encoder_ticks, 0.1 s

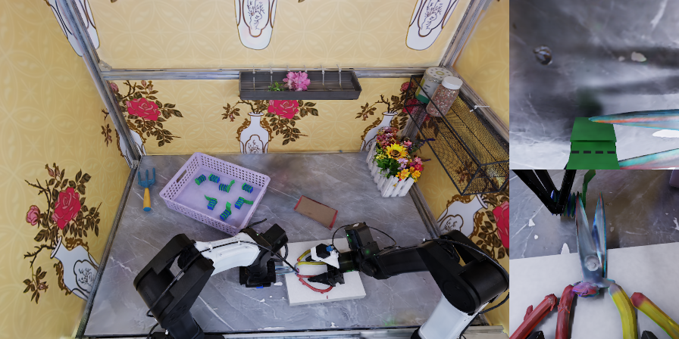R joints 28 101 31 18 -53 -44, 226 -44 41, -2 87 -49, 100 2 -1, 61. L joints -44 92 48 -44 4 -48, 178 116 31, -2 -8 -100, 8 -99 7, 22. Camera -147 113 910, 67 3 -74, 4 -100 0
2362,3198,2405,2248,1448,1545,61,1549,3096,2599,1546,2099,1498,22

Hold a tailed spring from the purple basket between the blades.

2362,3198,2405,2248,1448,1545,61,1535,3110,2614,1556,2096,1478,17
